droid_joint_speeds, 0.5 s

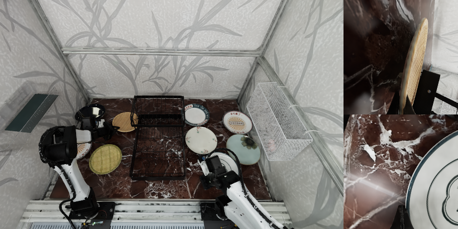R joints 22 42 18 -45 -2 -2, 147 -241 25, 33 16 -93, 41 -91 -2, 0. L joints 12 114 54 13 43 -55, 451 282 34, 63 -57 -53, 41 -34 85, 5. Camera -128 -59 883, 64 0 -77, 1 -100 1

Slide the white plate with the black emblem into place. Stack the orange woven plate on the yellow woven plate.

[-0.57, 0.18, 0.08, 0.07, -0.16, -0.42, 1.00, 0.08, -0.38, 0.03, -0.43, 0.07, 0.04, 1.00]
